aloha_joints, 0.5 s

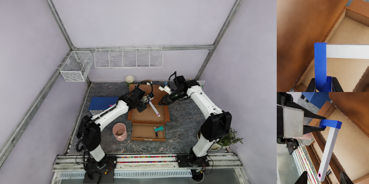R joints 13 101 96 -75 -47 -22, 317 -106 232, -4 75 -66, 61 -51 -61, 46. L joints -40 97 80 -37 0 23, 343 13 174, 44 -40 -80, -84 -50 -21, 22. Camera -115 52 888, 63 0 -77, -1 -100 -1
[-0.697, 1.687, 1.402, -0.642, 0.004, 0.410, 0.24, 0.222, 1.754, 1.672, -1.311, -0.826, -0.382, 0.50]

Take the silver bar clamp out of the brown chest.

[-0.668, 1.600, 1.291, -0.326, 0.153, 0.809, 0.00, 0.222, 1.751, 1.671, -1.313, -0.826, -0.382, 0.50]
